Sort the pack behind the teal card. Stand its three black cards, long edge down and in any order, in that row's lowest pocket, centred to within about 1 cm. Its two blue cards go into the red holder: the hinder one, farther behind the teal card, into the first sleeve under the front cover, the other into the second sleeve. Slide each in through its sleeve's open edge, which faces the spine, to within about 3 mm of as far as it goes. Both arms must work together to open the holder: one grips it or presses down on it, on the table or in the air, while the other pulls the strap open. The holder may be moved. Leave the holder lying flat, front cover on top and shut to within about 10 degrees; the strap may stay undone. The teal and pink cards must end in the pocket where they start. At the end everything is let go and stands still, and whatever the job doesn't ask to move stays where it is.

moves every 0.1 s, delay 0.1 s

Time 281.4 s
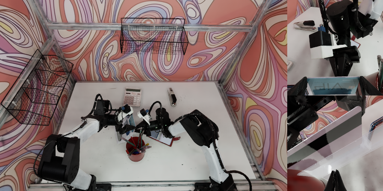C550 R487703352403515483493551586000 L490686357585547523527499404085

L495509502
L494509501
L494509502
L494509502
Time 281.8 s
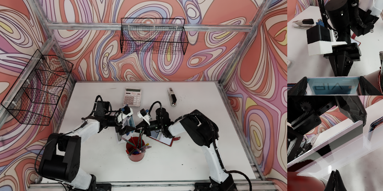C550 R487703352403515483493551586000 L490689357585547523526499404085

L494509502
L494508502
L495506502
L496503503
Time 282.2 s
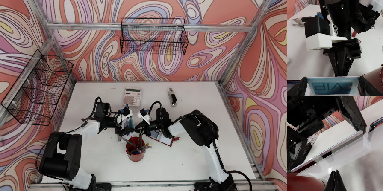C550 R487703352403515483493551586000 L489691357585547523526499404085

L496502502
L497502502
L497502502
L497501502
